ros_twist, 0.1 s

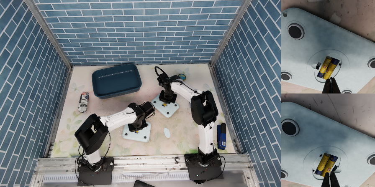R 366 -142 41, -1 -1 -100, -40 -92 2, 0. L 194 62 47, 0 0 -100, 21 -98 0, 0. Camera -112 43 980, 51 -1 -86, -4 -100 -1

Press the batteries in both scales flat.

right_twist: {linear: {x: 0.000, y: 0.000, z: -0.004}, angular: {x: 0.00, y: 0.00, z: 0.00}}
right_gripper: {position: 0.000}
left_twist: {linear: {x: 0.000, y: 0.000, z: 0.000}, angular: {x: 0.00, y: 0.00, z: 0.00}}
left_gripper: {position: 0.000}
